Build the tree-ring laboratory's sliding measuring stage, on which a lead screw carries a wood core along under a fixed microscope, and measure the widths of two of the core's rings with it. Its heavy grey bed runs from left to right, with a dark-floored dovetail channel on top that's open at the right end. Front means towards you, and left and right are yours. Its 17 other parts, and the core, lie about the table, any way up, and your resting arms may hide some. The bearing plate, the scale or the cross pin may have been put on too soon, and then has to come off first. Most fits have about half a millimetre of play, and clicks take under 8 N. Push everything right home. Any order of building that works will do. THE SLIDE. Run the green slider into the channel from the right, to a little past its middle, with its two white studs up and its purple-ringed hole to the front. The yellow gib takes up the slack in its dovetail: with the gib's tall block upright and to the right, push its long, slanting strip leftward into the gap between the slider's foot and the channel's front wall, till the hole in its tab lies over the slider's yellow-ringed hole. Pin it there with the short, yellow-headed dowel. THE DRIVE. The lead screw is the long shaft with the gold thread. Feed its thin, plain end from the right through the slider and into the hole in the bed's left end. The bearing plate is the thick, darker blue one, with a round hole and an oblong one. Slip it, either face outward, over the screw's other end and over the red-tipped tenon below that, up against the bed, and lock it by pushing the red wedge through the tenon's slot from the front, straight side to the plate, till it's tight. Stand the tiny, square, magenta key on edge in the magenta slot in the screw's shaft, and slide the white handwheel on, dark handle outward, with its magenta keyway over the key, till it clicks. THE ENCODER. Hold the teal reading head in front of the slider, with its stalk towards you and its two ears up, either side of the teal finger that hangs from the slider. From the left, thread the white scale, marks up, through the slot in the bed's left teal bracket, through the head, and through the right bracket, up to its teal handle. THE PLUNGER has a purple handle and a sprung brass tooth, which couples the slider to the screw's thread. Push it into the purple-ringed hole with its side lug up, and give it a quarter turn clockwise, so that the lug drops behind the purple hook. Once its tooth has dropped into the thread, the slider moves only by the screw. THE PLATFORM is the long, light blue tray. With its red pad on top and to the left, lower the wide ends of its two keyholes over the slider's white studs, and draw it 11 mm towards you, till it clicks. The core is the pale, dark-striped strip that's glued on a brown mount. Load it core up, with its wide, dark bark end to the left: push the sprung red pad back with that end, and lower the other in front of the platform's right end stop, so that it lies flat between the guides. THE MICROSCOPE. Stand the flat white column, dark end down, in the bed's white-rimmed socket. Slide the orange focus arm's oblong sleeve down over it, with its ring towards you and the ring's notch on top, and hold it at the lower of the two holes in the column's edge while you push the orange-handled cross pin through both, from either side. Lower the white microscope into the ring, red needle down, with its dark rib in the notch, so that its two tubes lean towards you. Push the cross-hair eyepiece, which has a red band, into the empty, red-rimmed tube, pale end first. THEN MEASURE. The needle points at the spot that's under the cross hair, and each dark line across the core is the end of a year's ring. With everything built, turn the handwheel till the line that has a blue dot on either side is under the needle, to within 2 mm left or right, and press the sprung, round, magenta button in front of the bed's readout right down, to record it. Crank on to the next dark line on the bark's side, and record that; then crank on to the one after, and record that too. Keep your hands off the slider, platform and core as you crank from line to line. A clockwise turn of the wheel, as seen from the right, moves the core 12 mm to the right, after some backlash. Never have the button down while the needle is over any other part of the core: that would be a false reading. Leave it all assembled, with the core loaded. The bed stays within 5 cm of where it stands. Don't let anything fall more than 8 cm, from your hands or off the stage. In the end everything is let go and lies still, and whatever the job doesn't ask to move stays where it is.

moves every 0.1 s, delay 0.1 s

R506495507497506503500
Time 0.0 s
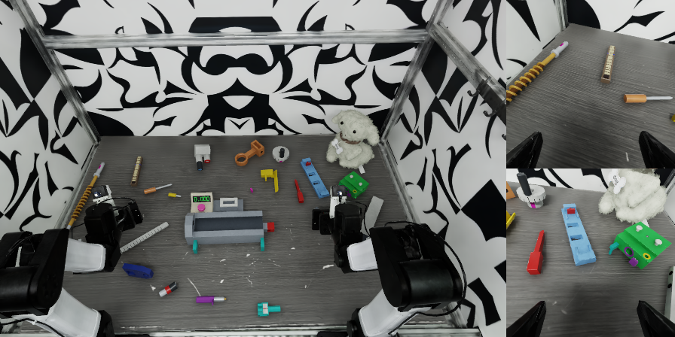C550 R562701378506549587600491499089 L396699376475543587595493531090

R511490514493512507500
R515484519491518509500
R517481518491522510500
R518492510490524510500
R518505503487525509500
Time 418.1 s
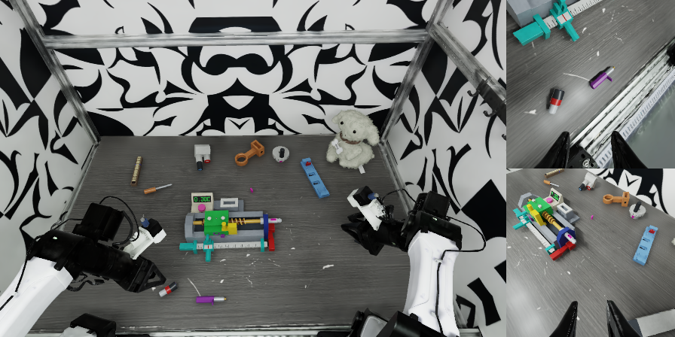C550 R559667345441559555568499574027 L445681314555583507572457446037

L524524507520528492500
L524522508521527491500
L525521508521527491500
L525521506521527491500
L525521503521527491500
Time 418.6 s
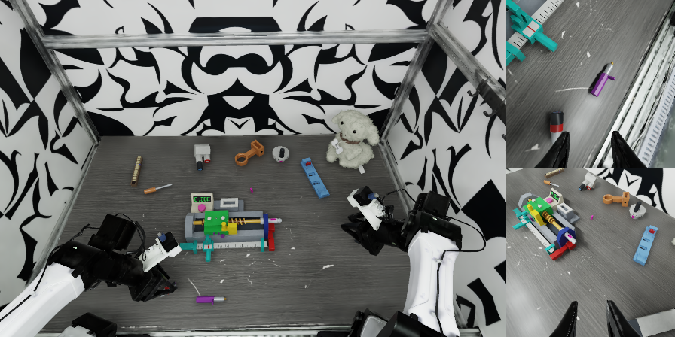C550 R559667345441559555568499574027 L449691314559580506551468420037

L524520501522527490500
L520513502517520491500
L519510501516519491500
L518508500515518491500
L517511496513518492500
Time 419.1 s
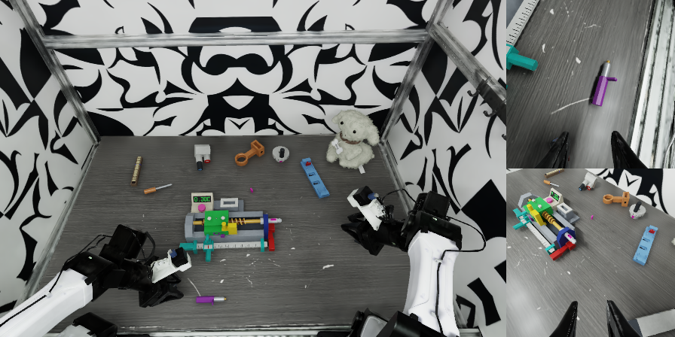C550 R559667345441559555568499574027 L454699315564577506530483406037

L515508496510515493500
L514505496509513493500
L513504496509513493500
L512506494508513493500
L512506493508513493500
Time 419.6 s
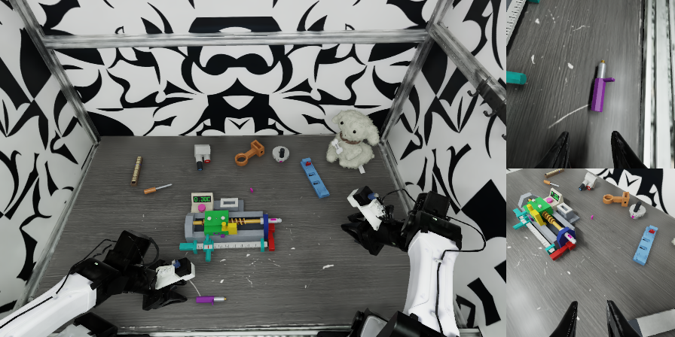C550 R559667345441559555568499574027 L456702314566575506517492402037

L512507492507513493500
L512506492507512493500
L511503494505510494500
L510500495503508494500
L509499496502506495500
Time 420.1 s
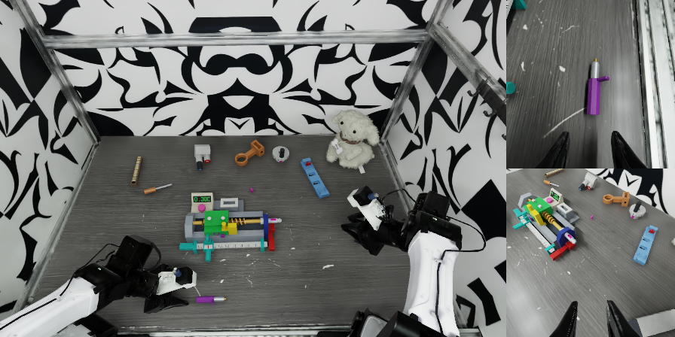C550 R559667345441559555568499574027 L457705313568573505509499400037

L508499495501506495500
L508499495501505495500
L506500496500504496500
L504500496500503497500
L502500498
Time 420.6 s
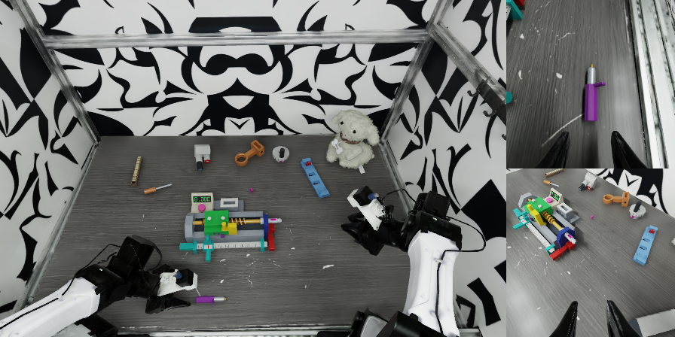C550 R559667345441559555568499574027 L459705312570571503505500400037

hold
hold
hold
hold
L507507501
L513513501
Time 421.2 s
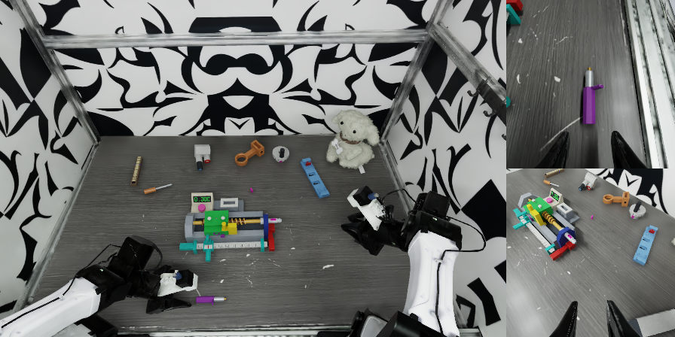C550 R559667345441559555568499574027 L460704312572570502503500400037

L515515503
L513513508501497501500
L511509513503495501500
L511505514505495500500
L508506512504495501500
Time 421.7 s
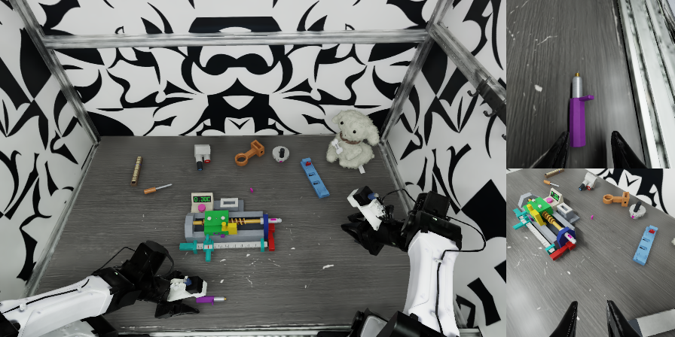C550 R559667345441559555568499574027 L465710309572570497499497400037

L505505511503495501500
L504505511503495501500
L504506510502496501500
L505507508502496501500
L504506508502496501500
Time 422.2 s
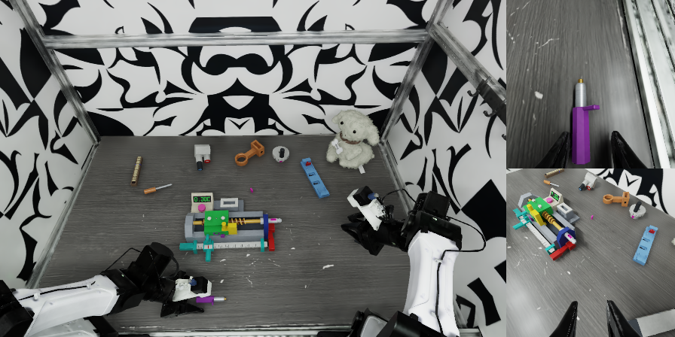C550 R559667345441559555568499574027 L467712310572569498499498400037

L503503508502496501500
L501501509502496501500
L500501508502496502500
L499501507502496502500
L499502507502496502500
